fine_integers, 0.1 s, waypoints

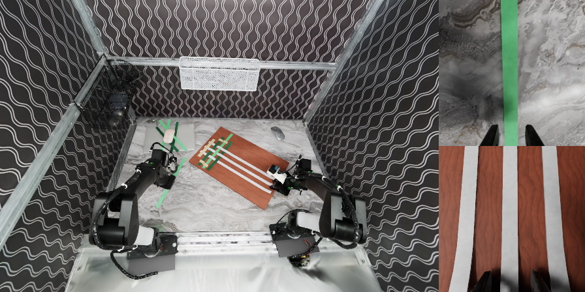R 219 -280 26, 37 43 -82, 75 -66 -1, 34. L 273 250 44, 24 -10 -97, -45 -89 -2, 24. Camera -142 83 885, 59 -11 -80, -12 -99 4
21916,-27964,2612,-25327,-11350,-7828,3440,27252,25033,4449,29856,-7199,4014,2443

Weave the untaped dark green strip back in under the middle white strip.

21812,-27933,2571,-25444,-11223,-7818,3429,30357,17662,6767,29438,-8300,3664,2340
